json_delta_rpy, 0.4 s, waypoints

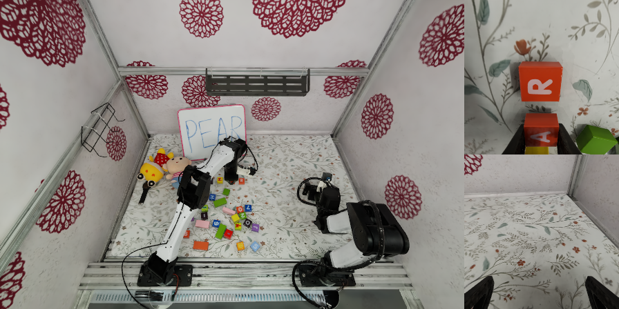R 360 -350 80, 92 -21 -32, -21 -98 4, 93. L 417 56 23, -1 1 -100, -100 0 1, 29. Camera -125 51 884, 64 0 -77, 0 -100 0

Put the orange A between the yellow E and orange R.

{"right": {"position": {"x": 0.1, "y": 0.0, "z": 0.1}}, "left": {"position": {"x": 0.4, "y": 2.0, "z": -3.7}, "rotation": {"roll": -0.1, "pitch": -0.2, "yaw": 0.0}, "grip": 0.24}}
